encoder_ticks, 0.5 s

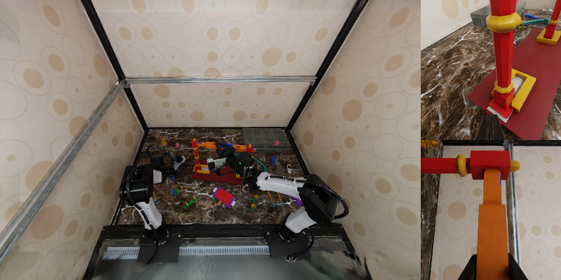R joints 47 90 48 43 10 -90, 355 22 277, 80 59 1, -1 -1 100, 26. L joints 9 103 35 28 61 43, 362 202 80, 47 -82 -32, -88 -46 -11, 0. Camera -126 71 897, 65 -2 -76, -2 -100 0
2587,3076,2594,2535,2158,1020,26,2145,3218,2446,2366,2743,2543,0

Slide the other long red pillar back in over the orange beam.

2587,3076,2594,2537,2158,1021,13,2107,3368,2481,2494,2747,2468,0
